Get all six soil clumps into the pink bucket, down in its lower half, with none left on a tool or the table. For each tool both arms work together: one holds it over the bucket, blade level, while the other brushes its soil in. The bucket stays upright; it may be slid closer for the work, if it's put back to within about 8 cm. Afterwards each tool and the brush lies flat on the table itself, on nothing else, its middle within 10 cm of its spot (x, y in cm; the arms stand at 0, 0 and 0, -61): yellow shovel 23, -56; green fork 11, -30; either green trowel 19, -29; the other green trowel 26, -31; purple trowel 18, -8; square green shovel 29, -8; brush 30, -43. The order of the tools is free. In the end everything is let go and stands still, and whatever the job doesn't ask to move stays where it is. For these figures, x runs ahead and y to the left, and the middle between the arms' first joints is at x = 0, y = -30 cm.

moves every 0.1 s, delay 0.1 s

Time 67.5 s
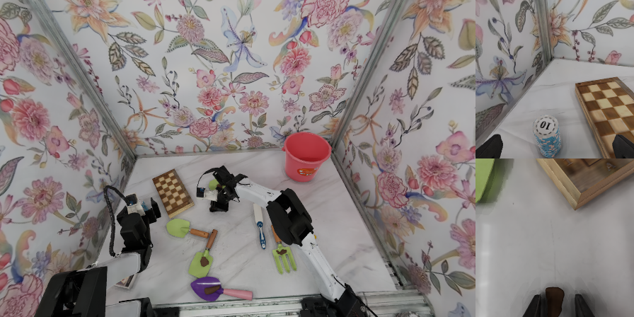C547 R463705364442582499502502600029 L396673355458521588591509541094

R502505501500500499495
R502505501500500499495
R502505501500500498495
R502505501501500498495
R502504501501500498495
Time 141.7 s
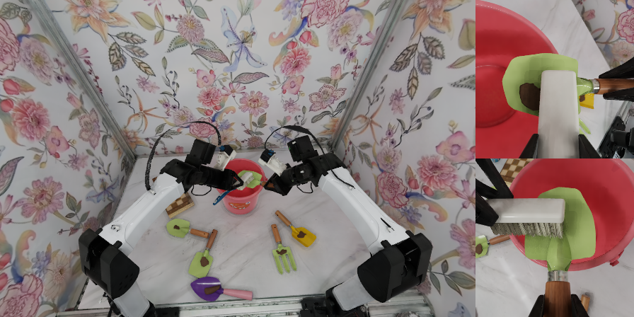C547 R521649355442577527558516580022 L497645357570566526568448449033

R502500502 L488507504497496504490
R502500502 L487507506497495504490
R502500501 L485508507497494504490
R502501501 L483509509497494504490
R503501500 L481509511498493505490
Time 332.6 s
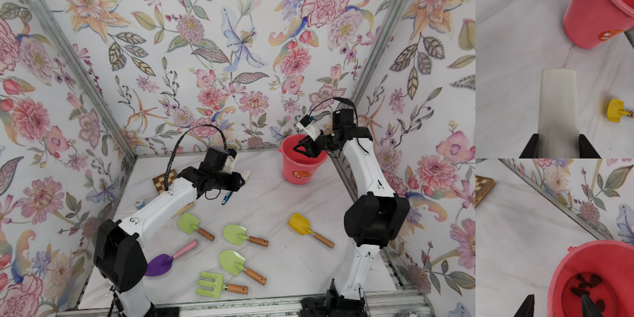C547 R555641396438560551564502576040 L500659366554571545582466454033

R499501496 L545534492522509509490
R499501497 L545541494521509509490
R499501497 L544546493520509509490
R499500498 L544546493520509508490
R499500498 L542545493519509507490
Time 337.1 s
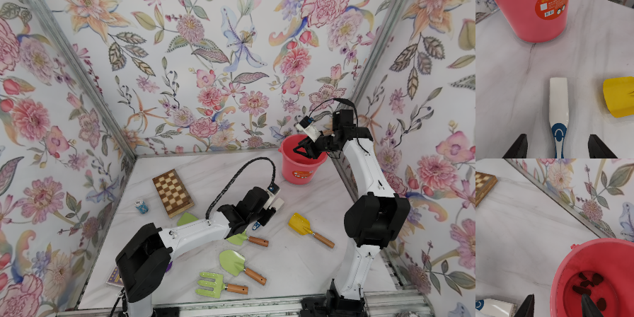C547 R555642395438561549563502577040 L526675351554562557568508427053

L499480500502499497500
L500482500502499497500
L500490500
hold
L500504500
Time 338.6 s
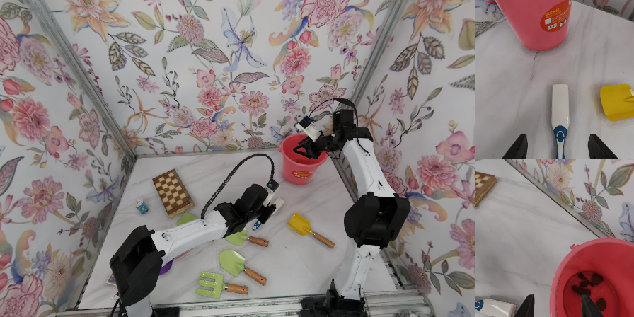C547 R555642395438561550563501577040 L525669351555560559569508428053

L500503500
L500503500
L500503500
L500503500
L500503500
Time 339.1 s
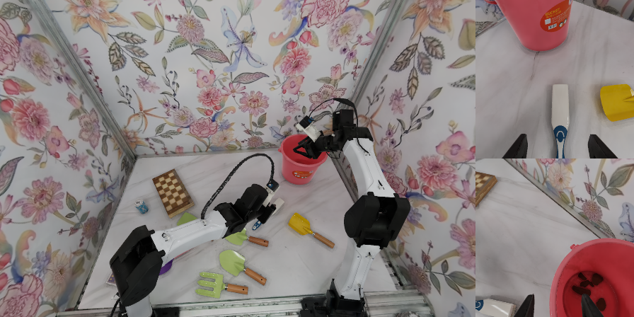C547 R555642395438561550563501577040 L525669351555560559569508428053

L500502500
L500503500
L500502500
done
